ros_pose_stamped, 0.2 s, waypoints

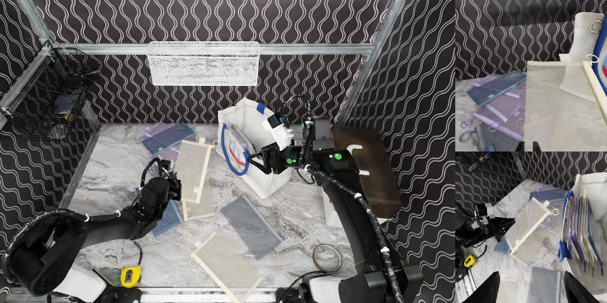R 324 -146 312, 46 73 -51, 69 -65 -31, 69. L 375 133 128, 93 -13 -34, -16 -99 -5, 10. Camera -129 -55 885, 63 0 -78, 0 -100 0
right_pose: {position: {x: 0.3235, y: -0.1464, z: 0.3123}, orientation: {x: -0.825, y: -0.272, z: -0.382, w: 0.316}}
right_gripper: {position: 0.0694}
left_pose: {position: {x: 0.3754, y: 0.1331, z: 0.1280}, orientation: {x: 0.815, y: -0.081, z: 0.573, w: 0.026}}
left_gripper: {position: 0.0097}

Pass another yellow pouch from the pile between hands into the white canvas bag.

right_pose: {position: {x: 0.2668, y: -0.1397, z: 0.3221}, orientation: {x: -0.806, y: -0.255, z: -0.342, w: 0.410}}
right_gripper: {position: 0.0704}
left_pose: {position: {x: 0.3440, y: 0.1063, z: 0.1903}, orientation: {x: 0.728, y: -0.141, z: 0.665, w: 0.092}}
left_gripper: {position: 0.0000}
